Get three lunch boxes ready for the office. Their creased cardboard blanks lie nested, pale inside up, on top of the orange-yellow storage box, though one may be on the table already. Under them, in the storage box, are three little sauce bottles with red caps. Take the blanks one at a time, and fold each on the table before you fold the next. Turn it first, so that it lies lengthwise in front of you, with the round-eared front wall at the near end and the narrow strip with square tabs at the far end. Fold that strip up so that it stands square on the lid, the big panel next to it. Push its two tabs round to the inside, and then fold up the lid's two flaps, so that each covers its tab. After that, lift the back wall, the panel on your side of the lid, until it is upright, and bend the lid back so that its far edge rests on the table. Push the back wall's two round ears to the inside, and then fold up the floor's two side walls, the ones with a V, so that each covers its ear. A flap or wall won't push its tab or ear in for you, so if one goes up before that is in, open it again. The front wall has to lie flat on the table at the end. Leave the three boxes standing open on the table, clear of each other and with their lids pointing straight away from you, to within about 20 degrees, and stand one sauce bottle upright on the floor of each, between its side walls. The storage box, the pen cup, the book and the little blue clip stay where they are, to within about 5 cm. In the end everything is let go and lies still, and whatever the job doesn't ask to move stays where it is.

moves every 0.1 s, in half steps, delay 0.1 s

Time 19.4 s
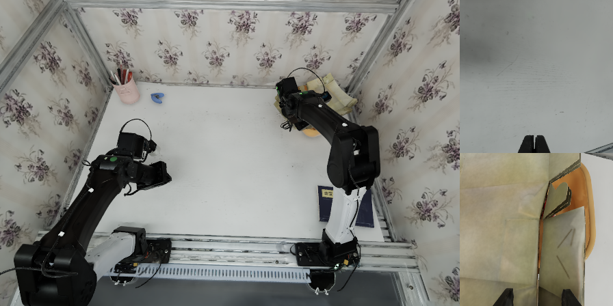C559 R574682397550574544545521413035 L452684331541587527589456509000

R491508505499498505495
R494506506499498505492
R496502505500498504492
R496500505501500502492
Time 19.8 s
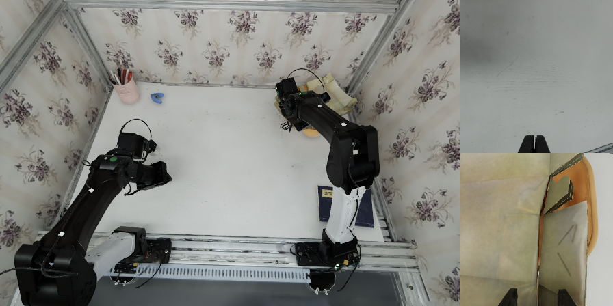C559 R574683397548576543545521413026 L452684331541587527589456509000

R498496504501500502492
R498496504503500501492
R500498500500500500492
R500498500500500500493
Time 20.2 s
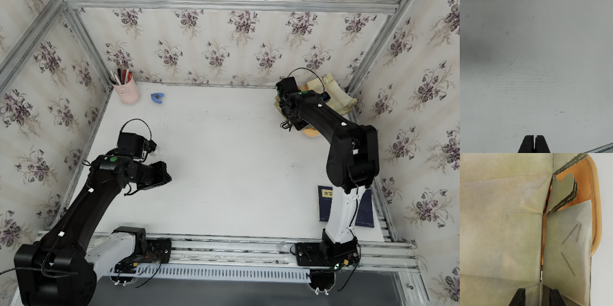C559 R573683397548576544545521414016 L452684331541587527589456509000

hold
hold
hold
hold
